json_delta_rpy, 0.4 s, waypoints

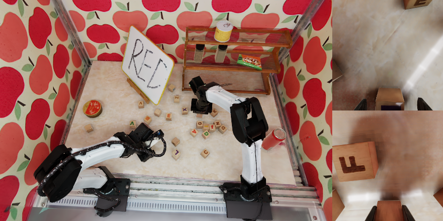R 392 -116 29, 16 -2 -99, -9 -100 0, 30. L 169 134 31, 21 -29 -93, -80 -60 0, 55. Camera -149 27 955, 50 3 -86, 5 -100 -1

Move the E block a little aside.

{"right": {"position": {"x": -0.3, "y": -0.1, "z": -4.4}, "rotation": {"roll": 0.0, "pitch": 0.4, "yaw": -0.2}, "grip": 0.17}, "left": {"position": {"x": -0.6, "y": 3.0, "z": -9.6}, "rotation": {"roll": 1.2, "pitch": 0.5, "yaw": 1.0}, "grip": 0.59}}
